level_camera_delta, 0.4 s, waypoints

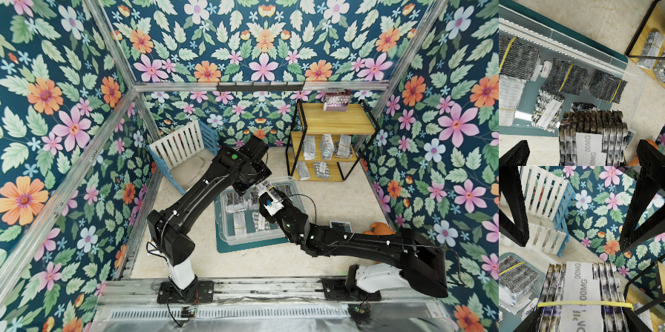R 69 662 400, -41 18 89, 77 -45 45, 63. L 19 626 436, 23 90 36, 80 -39 45, 91. Camera 885, 0 77 63, 100 0 0

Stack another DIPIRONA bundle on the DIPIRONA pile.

R496493496503501504487 L503488496504500494499
